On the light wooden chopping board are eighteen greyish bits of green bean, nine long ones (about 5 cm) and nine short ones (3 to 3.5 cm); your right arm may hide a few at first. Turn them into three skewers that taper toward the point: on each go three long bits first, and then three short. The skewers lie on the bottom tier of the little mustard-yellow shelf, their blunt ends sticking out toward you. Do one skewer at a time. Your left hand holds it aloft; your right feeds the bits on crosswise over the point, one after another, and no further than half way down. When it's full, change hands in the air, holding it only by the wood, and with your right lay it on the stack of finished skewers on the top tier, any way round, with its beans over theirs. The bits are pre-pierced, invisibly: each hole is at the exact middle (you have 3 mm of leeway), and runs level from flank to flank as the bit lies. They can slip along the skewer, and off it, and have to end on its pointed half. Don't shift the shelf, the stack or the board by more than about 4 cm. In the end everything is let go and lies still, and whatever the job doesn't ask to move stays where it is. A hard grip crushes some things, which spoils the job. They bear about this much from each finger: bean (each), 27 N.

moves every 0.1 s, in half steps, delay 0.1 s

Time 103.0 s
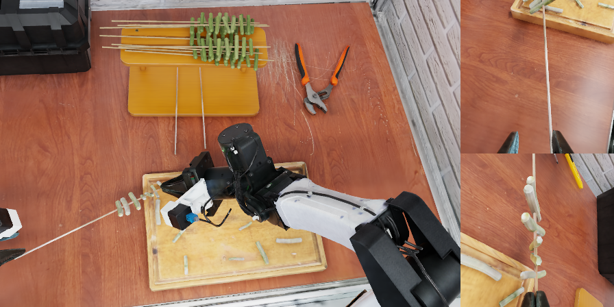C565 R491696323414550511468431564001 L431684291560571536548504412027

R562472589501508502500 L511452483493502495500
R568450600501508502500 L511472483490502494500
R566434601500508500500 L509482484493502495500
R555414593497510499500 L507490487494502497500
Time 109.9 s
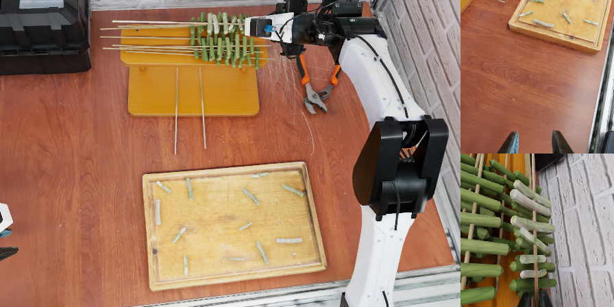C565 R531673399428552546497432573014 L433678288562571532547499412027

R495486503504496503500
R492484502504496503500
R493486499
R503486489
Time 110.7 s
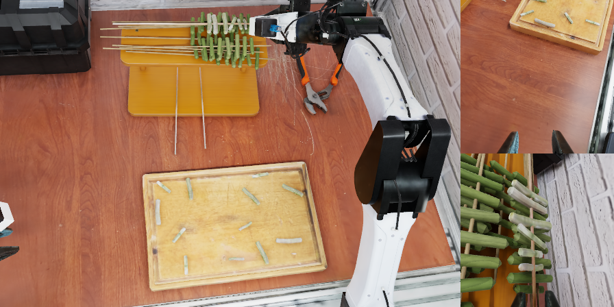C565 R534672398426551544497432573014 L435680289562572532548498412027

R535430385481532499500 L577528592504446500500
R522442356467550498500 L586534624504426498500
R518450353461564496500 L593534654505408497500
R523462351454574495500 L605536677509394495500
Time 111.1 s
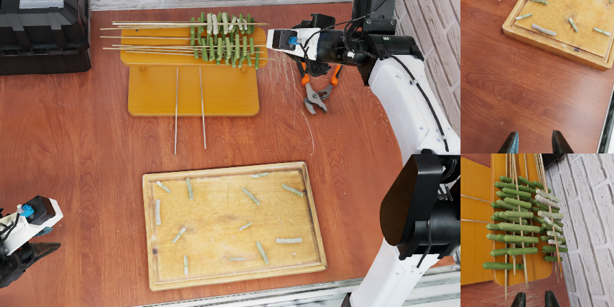C565 R539663377434557550510441580014 L449688294555576535556497417027

R531476349449580494500 L617530694517384493500
R541496346443586495500 L623522704525376491500
R545516339437588493500 L619508706534376488500
R546564345433592493500 L615480706543382483500
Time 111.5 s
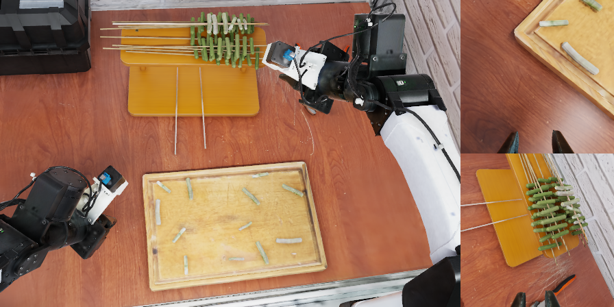C565 R540656354452569555536459583014 L469707311528586543583501444027

R548600353432594492500 L616460701550392479500
R551632363431596490500 L606470670543412479500
R553636371435596490500 L589490634534428484500
R553626376441596489500 L559496596526446488500
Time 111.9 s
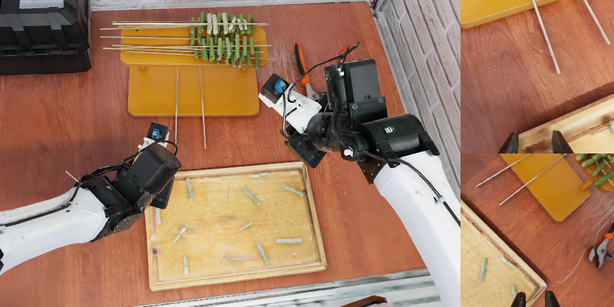C565 R543672333474587542566485573014 L487709336508578562598503482027

R551616377446594488500 L546492573520458491500
R547610377450592488500 L529486548518470495500
R544610376450592488500 L519486535514478497500
R540600385455584488500 L510486522512486498500
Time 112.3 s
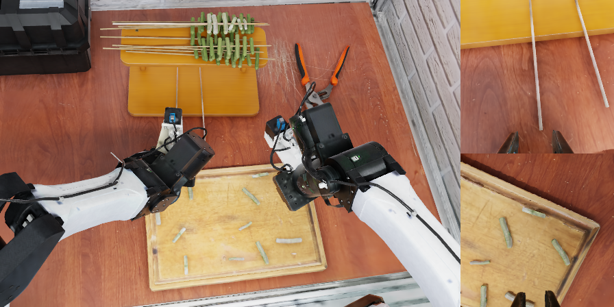C565 R546692314490597520590500544014 L493710344501575567600501497027

R536586399461576487500 L507486517511490499500
R530566422471562488500 L508482514511492499500
R526554436475550488500 L509482513512494500500
R523536454484534491500 L509482513512494500500
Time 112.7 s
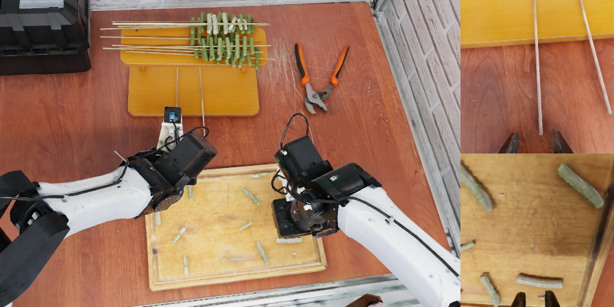C565 R550704301498600503599502512014 L492711345499574567600501500027

R518524465489524492500 L510482515512494500500
R514514476493514492500 L509484513509496500500
R513510482496508493500 L506488511506496499500
R513508482496504493500 L501494506
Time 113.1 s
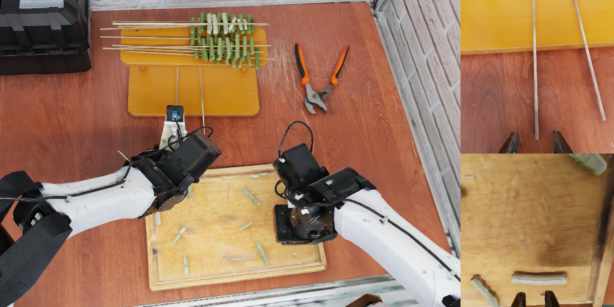C565 R550705299498600501600502505014 L493709346498572569600501502027

R514508483496502493500
R516508482495502491500
R516508482497502490500
R515506485498502492500
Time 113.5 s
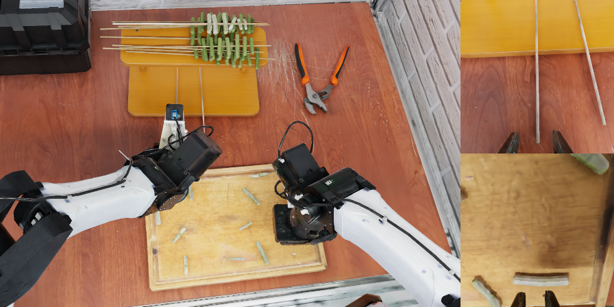C565 R549706299498600500600502504014 L493709346497571570600501503027

R512502489498502492500
R511498494
R508496498
R504496500
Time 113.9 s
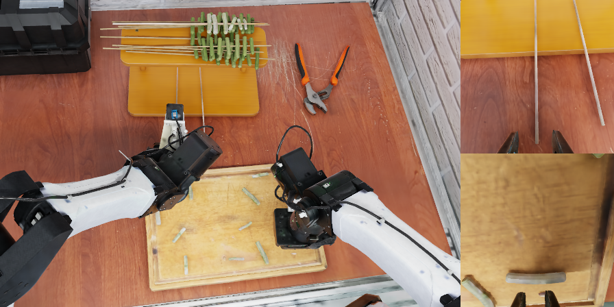C565 R551707297501600499600499504014 L493709346497571570600501503027

R503496501
hold
R499496503
R499498503
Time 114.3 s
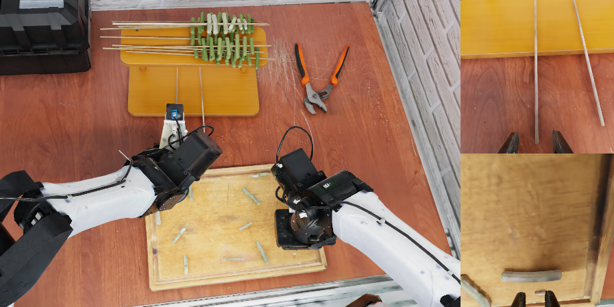C565 R551706297502600499600498503014 L493709346497571570600501503027

R499498503
hold
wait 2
R496504502501500502540 L502512508
R496508502501500502540 L502524517
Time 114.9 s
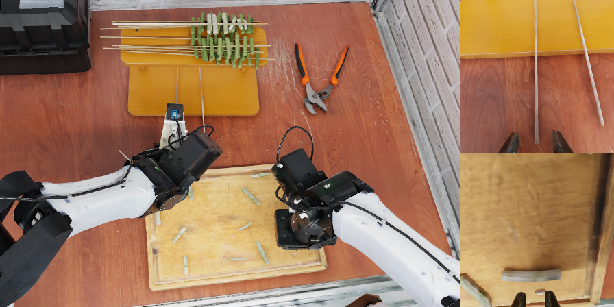C565 R551706297502600499600498503043 L494709347497571570600501503027

R495516503501500502536 L502534520
R493524504501502502516 L500534521
R495530503501502502509 L500520516
R494534501 L499508514
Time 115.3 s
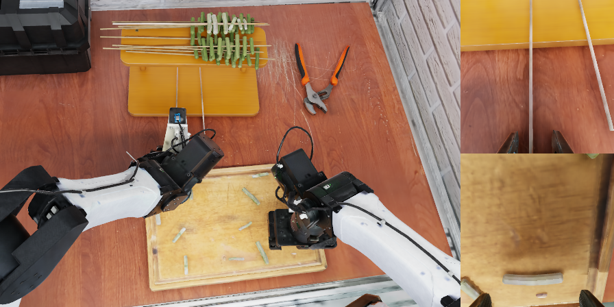C565 R551708298501600500600499503068 L494715348497572569600501502027

R494530501 L497500511
R494526501 L496500509
R494520501 L495502507
R496518500 L492502507
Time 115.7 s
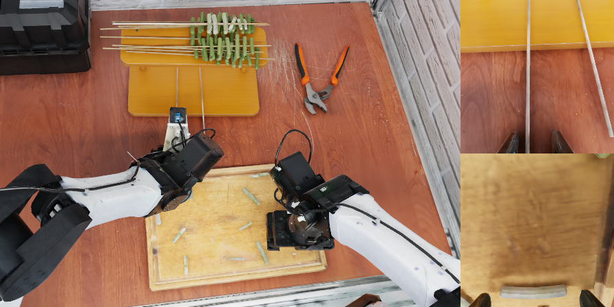C565 R551710298501600501600499503069 L495715348498571570600500502027

R496516497 L492504507
R498516496 L492504507
R497514495 L493504504
R497514495 L496502502
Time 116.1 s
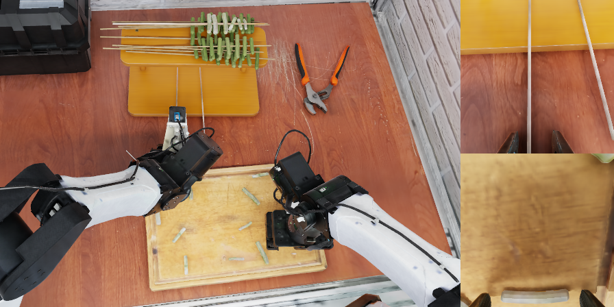C565 R551711298501600501600499503069 L494715349498571570600500502027

R498510496
R499506498
hold
hold
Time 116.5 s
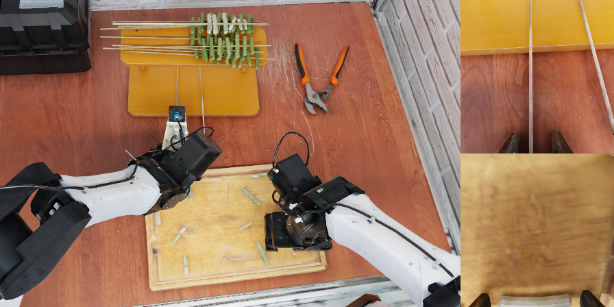C565 R551712298501600500600499503069 L494715349498571570600501502027

R500502500
R500504500
R501504497
R501504497
R501504497
R501504497
R501504497
R501504497
R501504497
R501504497
R501504497497500499495 L500500500500500500473
R501504497497500499495 L500500500500500500473
R501504497497500499494 L498500501500500500489
R501504497497500499494
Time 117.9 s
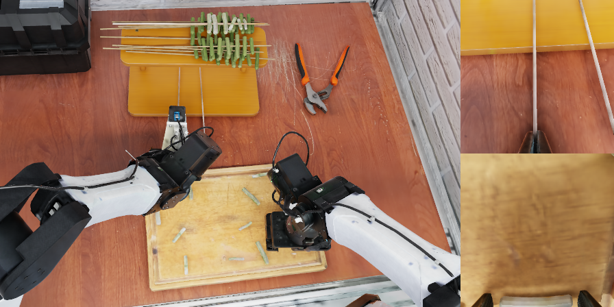C565 R550712298501600500600499503062 L494715349498571570600501502001

R504504498497500499494
R503504496497500499494
R503504496497500499494
R503504496497500499494
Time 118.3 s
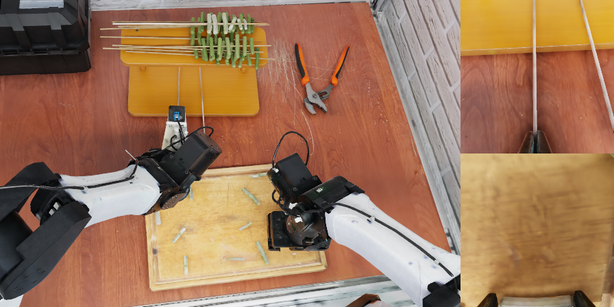C565 R550712298501600500600499503055 L494715349498571570600501502001

R503504496497500499494
R503504496497500499495
R503504496
R503504496
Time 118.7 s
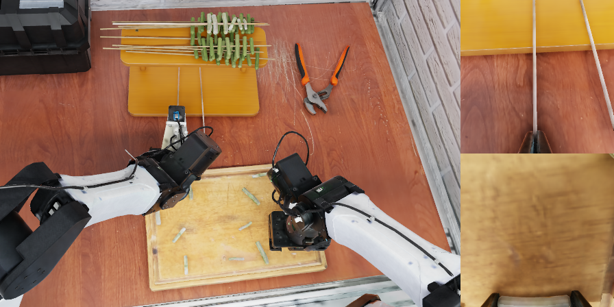C565 R550712298501600500600499503052 L494715349498572570600501502001

R503504496497500499507 L501488502
R503504496 L500476504
R503484496 L500452504
R503464496 L500428504
R491442505499490498500 L501406490
R484420513500482500500 L504388473
R471426527503452501500 L505400438
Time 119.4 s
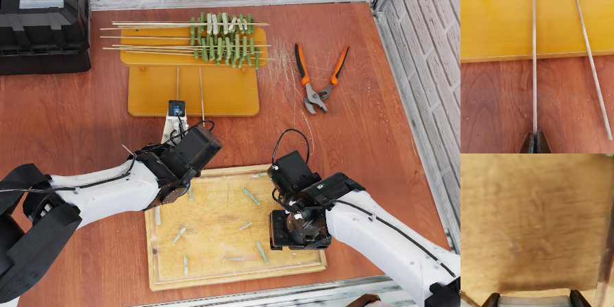C565 R549707299501600499600499504052 L493707349497572569600502502001

R467444527500426500500 L504420407
R461464528496406497500 L495440369
R456472533496396497500 L475456345499494503499
R451470540499390498500 L445464361501510502499
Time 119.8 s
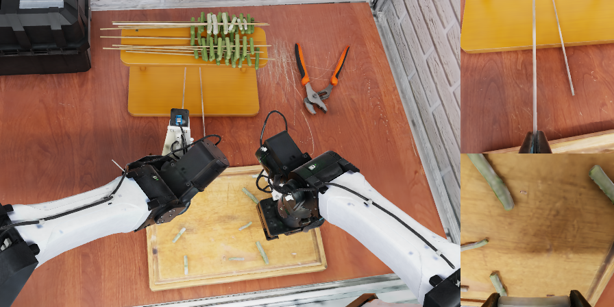C565 R543702304501600499592499540052 L496698331502572569600501497001

R449466544501388502500 L424466389504528500499
R448466542501386502500 L402474417504546500499
R450466543500386500500 L408474436505560497499
R450466541500384500500 L419478444506572494499
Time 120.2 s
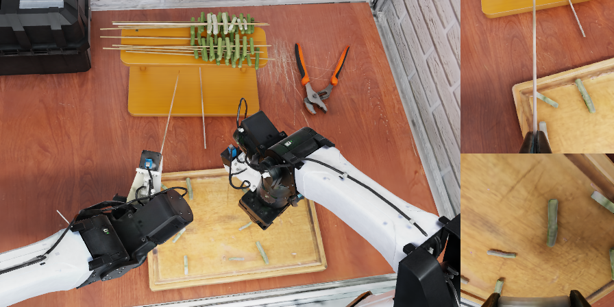C565 R535699312501600500560500580052 L479695314512573567598502481001

R451468540500384500500 L426482443504578495499
R452468537500384500500 L431486435504586498499
R452468537499384498500 L433490427504590498499
R456470533499394498500 L431500415501594502499
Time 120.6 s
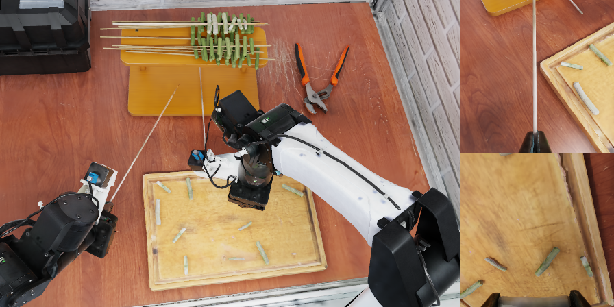C565 R527696320500600501511499599052 L461692308533570563589500454001

R462472527499402498500 L431512403497600504499
R475476516498422496500 L447514399495600503499
R482476510498436496500 L466514396493598499499
R490480503498454496500 L496494409498588492499
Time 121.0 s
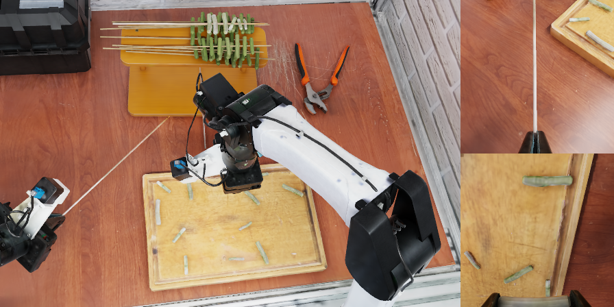C565 R521695325499600501472499596052 L443695299546575548571501430001

R496482500498466496500 L508480427505576488499
R499484498498478496500 L518476445508558486499
R501484497499486498500 L519476460509542488499
R501486497499490498500 L521476472509528488499
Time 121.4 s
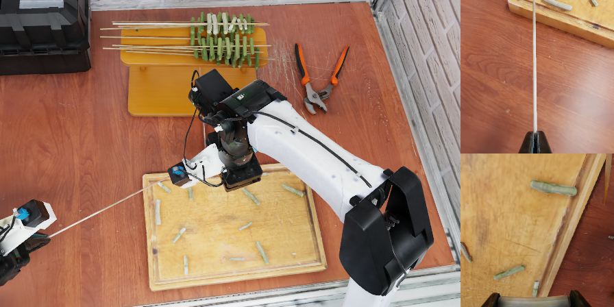C565 R520694326500600501462499592052 L440696292558575532549499413001

R500486496497492499500 L519478481506518490499
R500484496499492498500 L518480488503512489499
R501488497 L518480490503508489499
R503492496 L517480493503504489499
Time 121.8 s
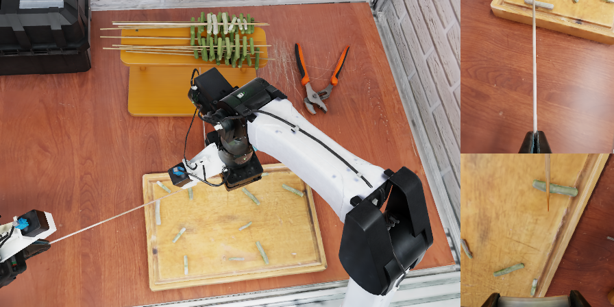C565 R520693326500600500459500591052 L441695290560574530543502410001

R503496496 L515480494501502490499
L513484495500502491499
L509488495499502494499
L505494497
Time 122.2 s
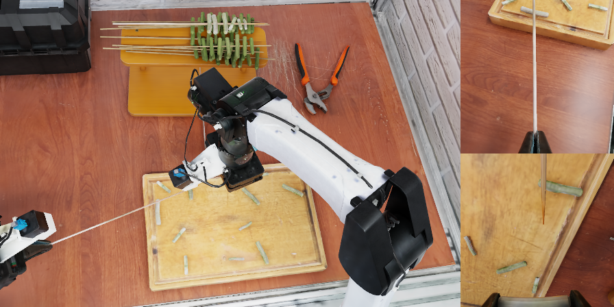C565 R520692325501600499458501591052 L443693290564571529542499409001

L504498498
hold
hold
hold
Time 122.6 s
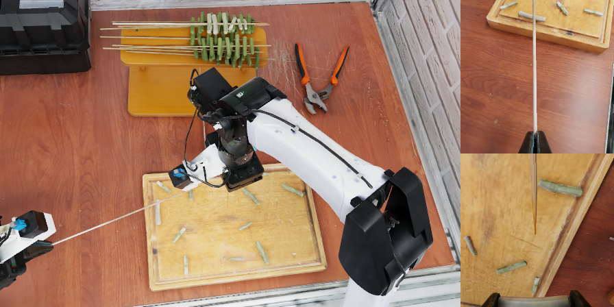C565 R520692325501600500458501591052 L443693289564571529542499409001

R482500496
R464502492
R456504490
R458512489
R475516491496506497500
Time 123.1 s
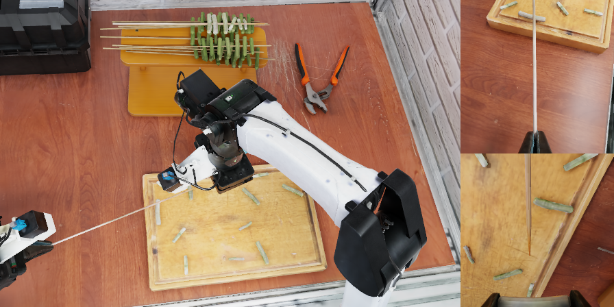C565 R514692324500600501455499589052 L443693289564571529542499409001

R484514495496508497500
R494510497497508499500
R499508498497506499500
R501508497497506499500
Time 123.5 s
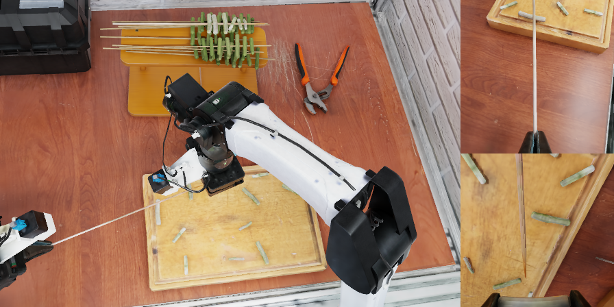C565 R512692323500600501456499590052 L443693289564571529542499409001

R501508497
R501508497
R501508497
R501508497
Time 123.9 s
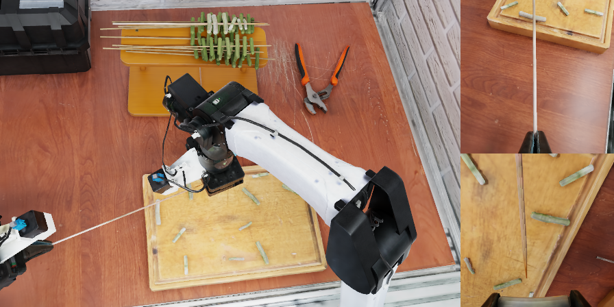C565 R512692323500600501457499590052 L443693290564571529542499409001

R501508497
R501506497
R501504497
hold
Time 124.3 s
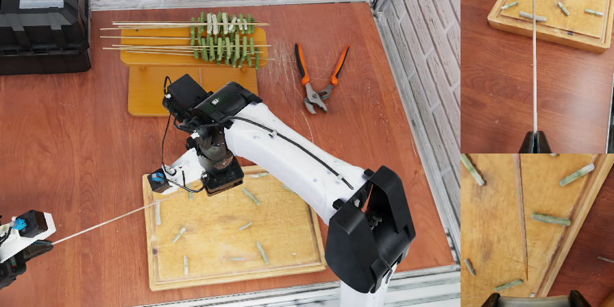C565 R512693323500600501458500591052 L443693290564571529542499409001

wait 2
R495504496
R492506493
R491506491
R491504491
R494502497
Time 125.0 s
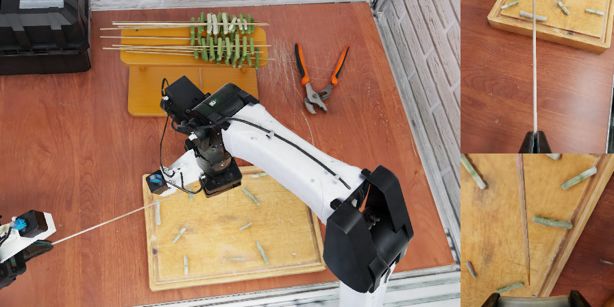C565 R511693322501600500458500591053 L443693290564571529542499409001

R496502497
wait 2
R496502500
R493504499
R494504501
R495502503
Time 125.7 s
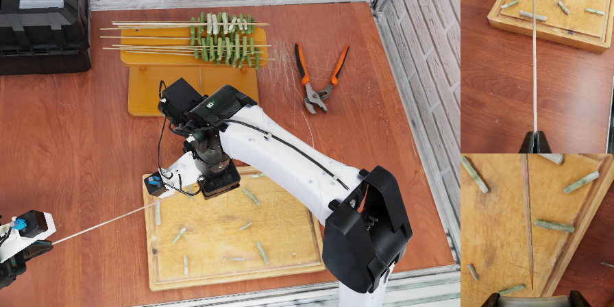C565 R510694322501600499458501591053 L443693290564571529542499409001

R497500504
R497498504
R497498504
R497498504
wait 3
R495498498
R489498492
R486498487
R483500486
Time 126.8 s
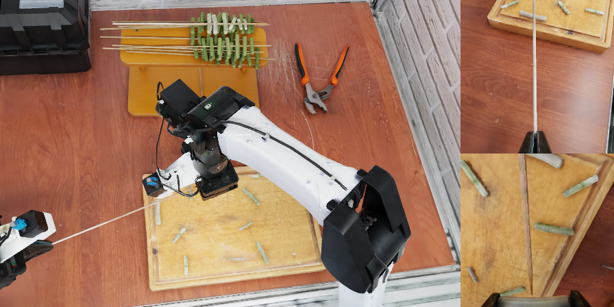C565 R509694321500600500458500591053 L443693290564571529542499409001

R485500485
R486498487
R480498488
R472500486497500504500
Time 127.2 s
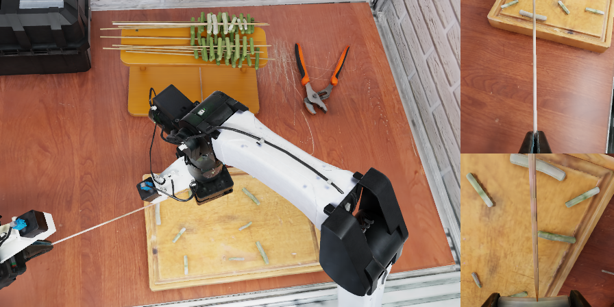C565 R507695319501600500459500591053 L443693290563572529542499409001

R453498480497498506500
R436492474495496512500
R420492466493498517500 L503496501
R416492464493500517500 L503496501
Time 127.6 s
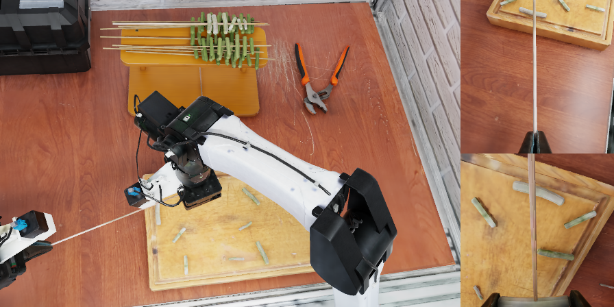C565 R499695316498600498457501590053 L442693289563572529542499409001

R414492463493502517500 L503496501
R407492459492502518500 L503496501
R420492466492502515500 L503496501
R436492474493504513500
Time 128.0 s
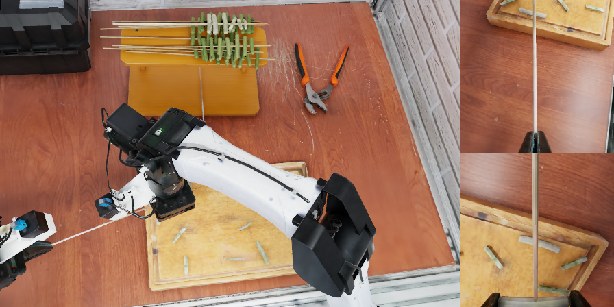C565 R487695310491600495456500590053 L442693289563572529542499409001

R456494483496504509500
R468494488498502508500
R479494491497502506500
R483494493498500505500
